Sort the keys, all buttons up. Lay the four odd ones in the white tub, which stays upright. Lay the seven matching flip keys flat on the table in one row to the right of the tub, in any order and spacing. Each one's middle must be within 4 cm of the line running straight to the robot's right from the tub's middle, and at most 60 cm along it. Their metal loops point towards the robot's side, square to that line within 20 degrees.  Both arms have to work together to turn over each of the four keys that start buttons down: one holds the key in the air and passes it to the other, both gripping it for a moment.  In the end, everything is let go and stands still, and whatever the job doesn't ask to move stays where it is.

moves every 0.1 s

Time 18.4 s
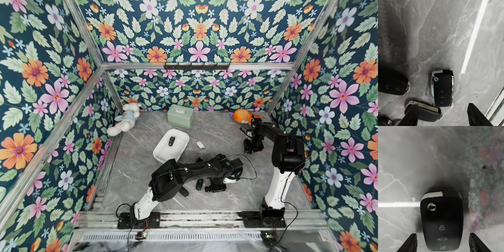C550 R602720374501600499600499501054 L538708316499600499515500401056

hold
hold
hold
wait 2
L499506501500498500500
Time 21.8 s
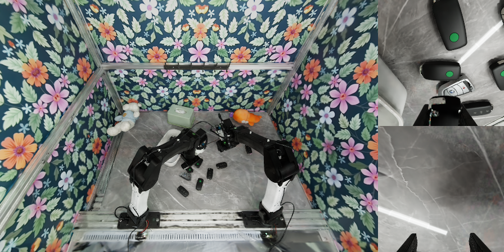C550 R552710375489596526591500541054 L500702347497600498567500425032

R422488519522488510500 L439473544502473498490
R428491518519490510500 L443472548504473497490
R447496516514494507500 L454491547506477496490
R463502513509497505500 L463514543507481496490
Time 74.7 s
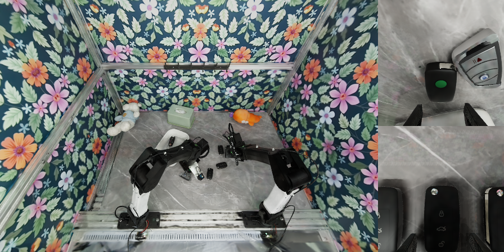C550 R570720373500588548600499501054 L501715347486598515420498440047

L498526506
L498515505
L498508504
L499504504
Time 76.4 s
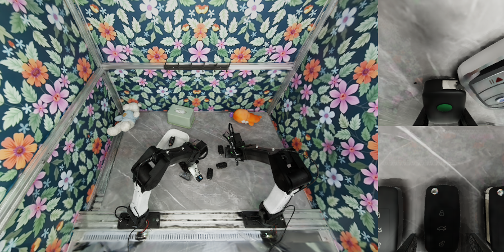C550 R570720373500588547600499501054 L500721348487598516419499441033

R492466489501498506500 L500493500500500501483
R484444484502496513500 L500486500
R467430482510489529505 L504469499500494495490
R454429480515484543505 L508452498500488490490
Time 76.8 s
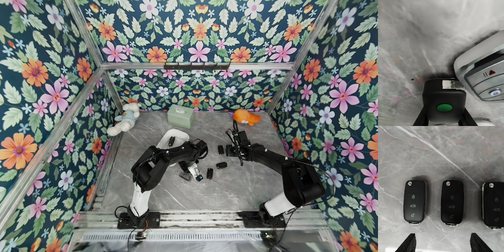C550 R567708370490586550600509505056 L500719348486598514419497441033

R450440474517477548500 L515447500503477477490
R448447470519472549500 L522445501505467465490
R447444470522466547500 L524453500504462458490
R446437470526462545500 L525464498502460455490
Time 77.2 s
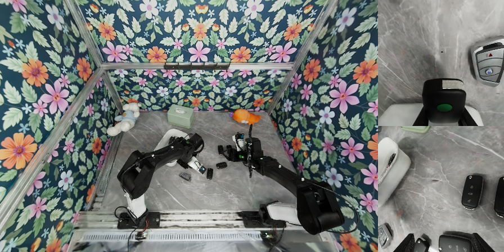C550 R555695359440560554579552531059 L502706348508598517443519420033

R449433469529458541500 L527470498498461453490
R451433465531455537500 L531469500497463451490
R456439464530452531500 L533463503496465447490
R461447463528451526500 L535458504495467445490
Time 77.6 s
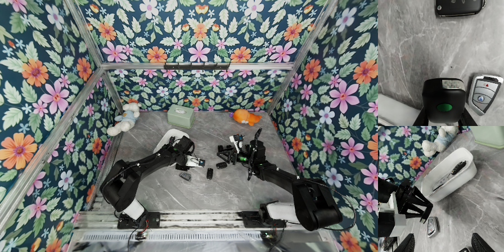C550 R543683352411526537545564563059 L504703345533592520481528406033

R463456469524456519500 L535453504493471443490
R462460474522462515500 L536449505492474441490
R464466483518474510500 L536444504489480440490
R469477489512484506500 L535439502488485439490
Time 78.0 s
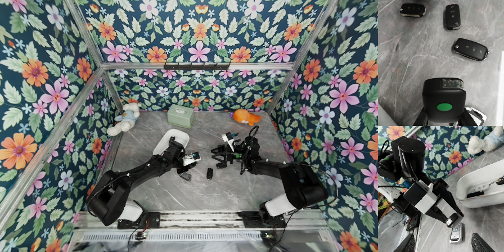C550 R532675346400507504508557582059 L508700343563573527523516404033

R482486493507492503500 L534434499486492438490
R490490498504496502500 L531430495485498438490
R495491500503498502500 L528430490483506441490
R495492501503498502500 L526433487482513445490
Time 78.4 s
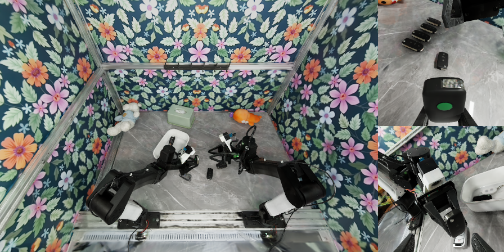C550 R528673344400505499502554584059 L514692342591535524534474410033

R495492500503498502500 L522443486483518455490
R496492500503498502500 L518449485486520464490
R496492500503499501500 L512456489493517473490
R498495500 L508463492498513481490
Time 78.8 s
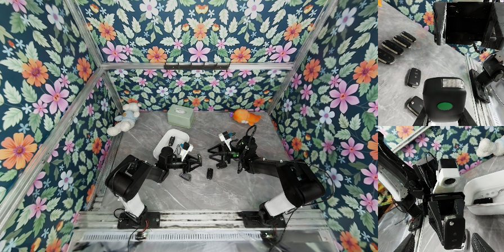C550 R528672344400504498501553585059 L519688341599513510515447417033

R499498499 L506466495504509487490
L505469497507506490490
L503472498508504492490
L502476498508503493490
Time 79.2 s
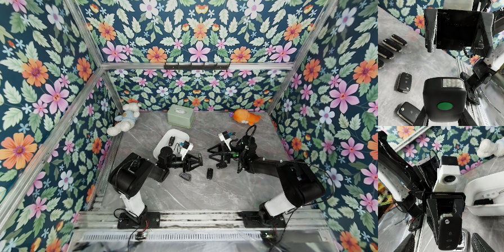C550 R527672344400504498501552585059 L520685340600506504507443418033

L502478499508503494490
L502480499508502495490
L502482500508502495490
L501486500506501496490
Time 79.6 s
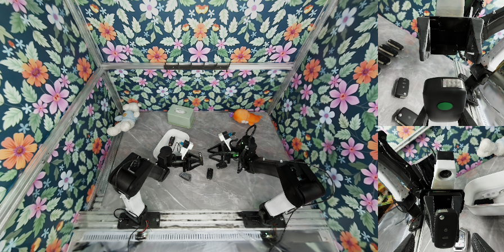C550 R527672344400504498501553585059 L520682340600503502503446416033

L501490500504501497490
L500494500
L500497500
hold
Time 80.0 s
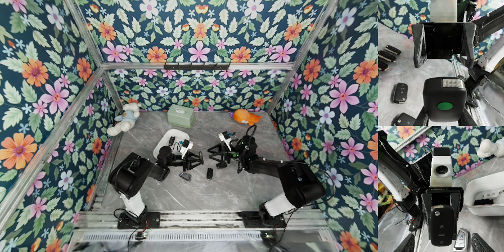C550 R527671344400504498501552585059 L520680339600500501501448414033

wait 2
R495501500
R489501500
R478501501499501500500
R470501505499503500500
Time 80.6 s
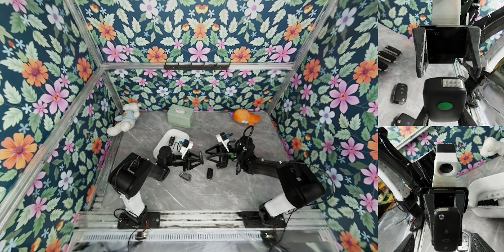C550 R523671342400505496499552585059 L520680339600500501501449414033

R472501507
R478501508499502500500
R488501510
R494500510
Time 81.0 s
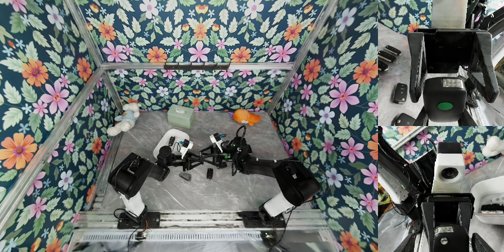C550 R517672342400505496499552586059 L520680339600500501501448414033

R497501508
R498501507
R498501506
R498501506
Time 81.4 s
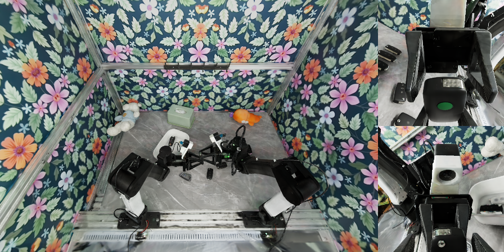C550 R517672343400505497500552585059 L520680339600500501501448415033

R498501505
R499499503
R500499502
hold
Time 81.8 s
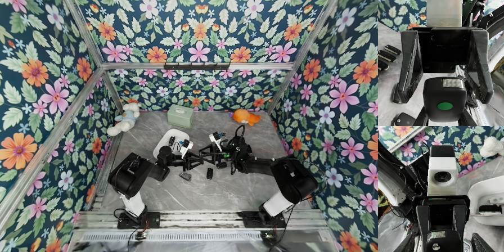C550 R516672344400505497500553585059 L520680339600500501501448415033

hold
hold
hold
R500500500500500500460
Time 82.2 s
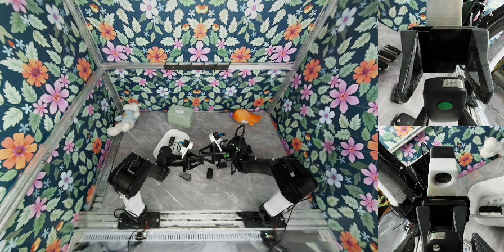C550 R516672344400505497500553585050 L520680339600500501501448415033

R501500500500500500460
R501500500500500500475
R501500500500500500484
R500500500500500500484
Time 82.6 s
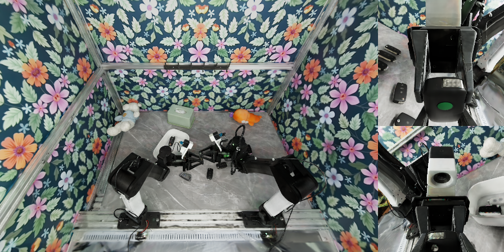C550 R516672344400505498501553585032 L520680339600500501501448415033

R500500500500500500484
L500501500500500500524
L500501500500500500524
L500501500500500500518
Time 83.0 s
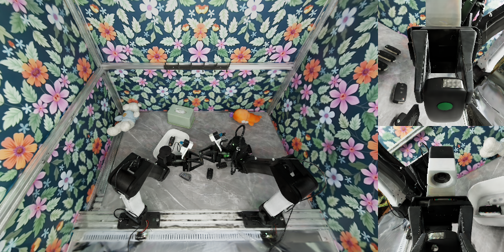C550 R516672344400505498501553585032 L520680339600500501501448415055

hold
R507500500 L493501500
R514500500 L486501500
R524511508491508495490 L471517499503494509500
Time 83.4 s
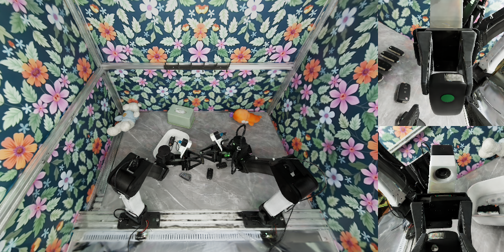C550 R517672345400505498501553585032 L519680341600500503503448415055

R531523515481516490490 L461534495506489518500
R531536520471525482490 L459549487512489532491
R527545525466532476490 L463560483515490544491
R525550527463534469490 L468562481516499552495
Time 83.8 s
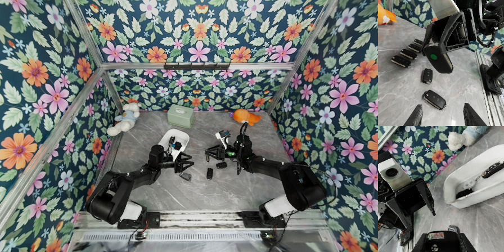C550 R526680353405522520530569567032 L507683340596521519525467409047

R526551529464534465490 L468563480515506557500
R527546529466532461490 L469556481515516558500
R529546523467529458490 L468550478513525558500
R531550520468525453490 L467546475509533555500
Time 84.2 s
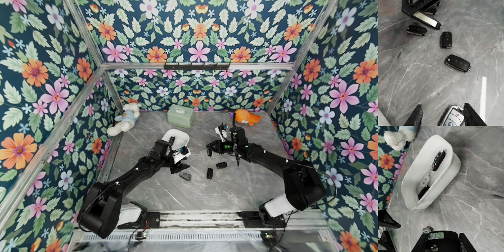C550 R531688366427559535568565533032 L501691341578559520525501403047

R535554517468523450490 L467546474504538551500
R537551514470519447490 L469544474499542546500
R538545513473515445490 L471538474497544542500
R531544516478511448490 L477532478495541534500
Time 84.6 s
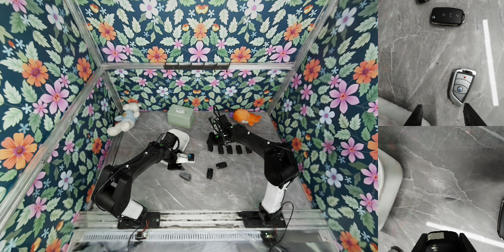C550 R535699379468591528595532506032 L497699341550587502487510401047

R526546518482507452490 L481528480494537527500
R520551507488504467490 L485528482493526519500
R515552498492502481490 L489527483492516512500
R515540486493501489490 L492520483493509508500
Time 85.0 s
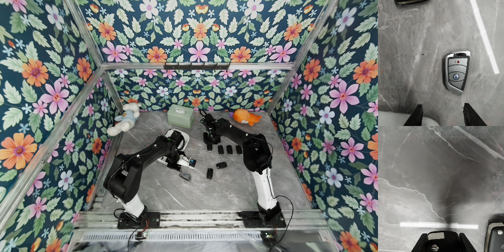C550 R537714386496598520600504501032 L494705341535594492464506407047

R511531486494501493490 L495513484493506505500
R508521489496501495490 L496510484493505504500
R508516489496501495490 L496509484493504504500
R507512489496500496490 L496509484493503504500
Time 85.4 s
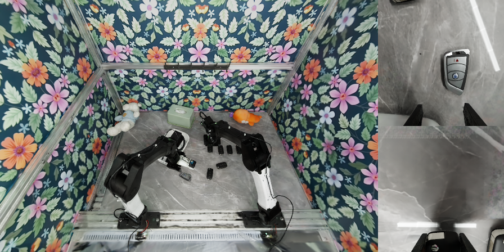C550 R538718385497598519600503501032 L494706340534594492461506408047

R507511489496500496490 L496509485492503504500
R507511488496500496490 L496508487493502503500
R507511488495500495490 L497506490495501502500
R506508490496500496490 L499501495
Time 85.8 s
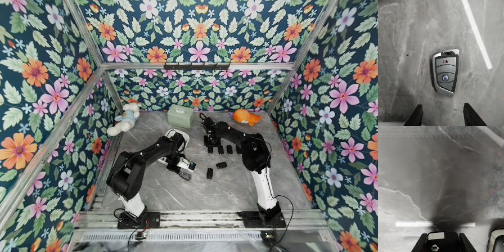C550 R538719384499598518600501500032 L493708337530594486459500409047

R504505493497500497490 L500500497
R502502494498500498523 L500500498
R502502495498500499523
R501502497499500499518
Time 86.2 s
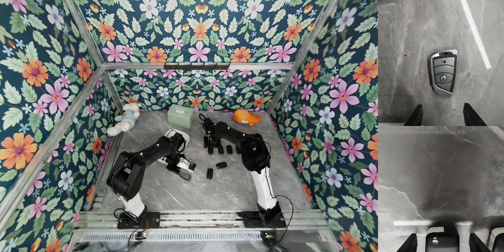C550 R539720383501599516600499501054 L493708337530594485459499409047

R501501498
hold
hold
hold
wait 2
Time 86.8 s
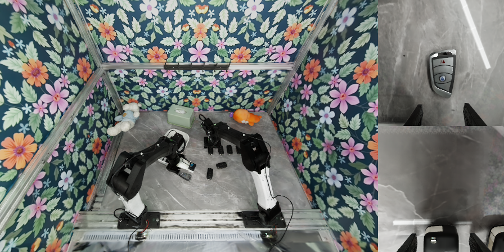C550 R539720383501599516600499500054 L493709337530594485459498409047

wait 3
R499492500 L502506500501502499500
R499484499 L504513499501504499500
R502467492499491499500 L509523501501504499500
R504449487498481497500 L514531503502504498500
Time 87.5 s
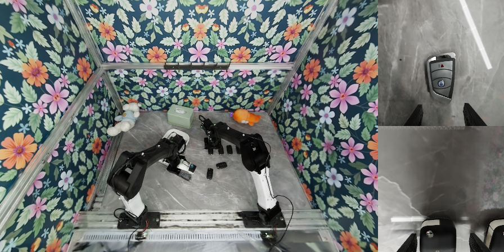C550 R540720380504599512600496503054 L494712336530594484457499410047

R505447484499464497500 L512531500501503499500
R505451482501450498500 L507527497500502500500
R507465476500442497500 L505514500
R509482470497438496500 L504508502
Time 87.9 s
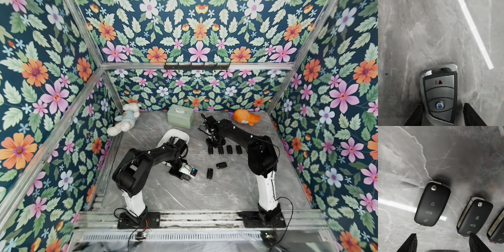C550 R543709374503599512590492543054 L496719334530594484454499411047

R510492468495437496500 L502505502
R509493468495436497500 L501504501
R508490470496436499500 L500504500
R507487472497436501500 L500504499
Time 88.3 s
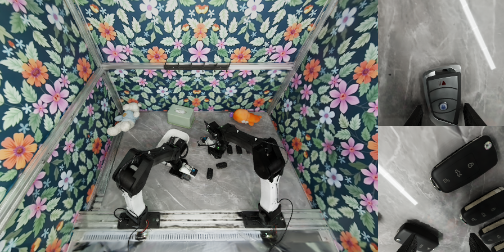C550 R549711363506600504551494586054 L496719335531594484454500411047

R506487472497437503500 L500504499
R506489472497438503500 L500502500
R505490474497445504500
R503491477497451505500
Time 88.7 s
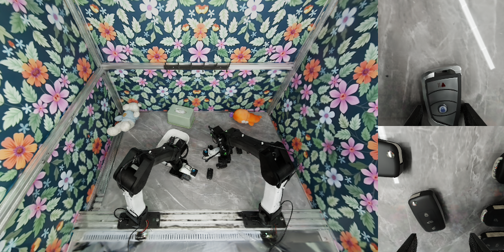C550 R553711354506600500499500600054 L496720335530594484454499411047

R500491484498465505500
R498491489499476505500
R496491494500485505500
R495491496500491505500
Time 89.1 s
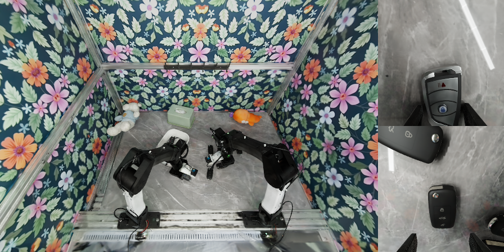C550 R555711351505600499477502597054 L496720335530594484454499411047

R494490497501494505500
R494490498501496505500
R494490497500496505500
R494490498500497505500
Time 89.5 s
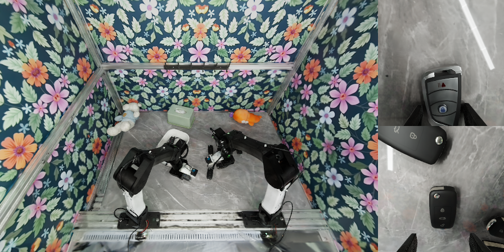C550 R554710351504600500474501597054 L496720335530594484454499411047

R495492498500498504500
R497495498500499503500
R499497498
hold
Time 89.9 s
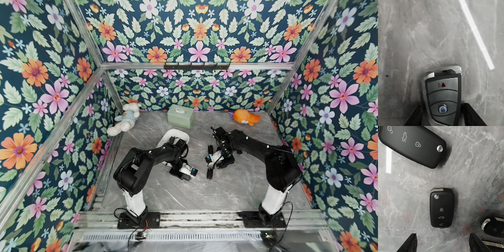C550 R553708350500600500473500596054 L496720335530594484454499411047

hold
R502501499
R502501499
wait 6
R500507501500502499500 L501500501500500500470
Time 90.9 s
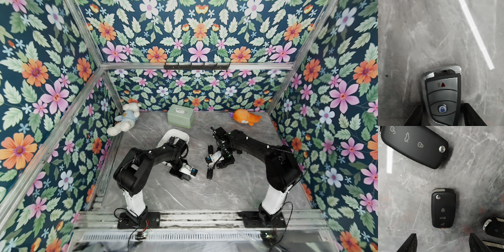C550 R553708350500600500472501596054 L496720335530594483454499411040

R500515501500504499500 L500500500500500500470
R498526504501505500500 L500500500500500500483
R495535509503505501500 L500500500500500500484
R496535508502504500500 L500493500500500500484
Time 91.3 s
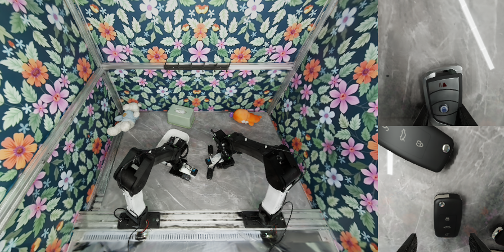C550 R554714349501600499475501597054 L496720335530594483454499411033

R498532505500503499500 L500486500
R498521505 L497465496498498502490
R498513505 L494446492496496504490
R498510505 L491435510499482504490
